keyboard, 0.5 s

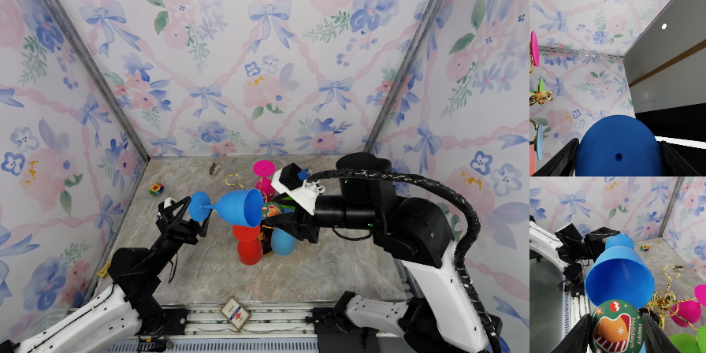R 16 403 242, -87 42 27, 29 -1 96, 48. L -177 492 308, 62 -47 63, -46 -86 -19, 74. Camera 879, -1 77 64, 100 1 0

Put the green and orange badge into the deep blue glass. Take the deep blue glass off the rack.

R> a32 f15 w11 x12 L> x13
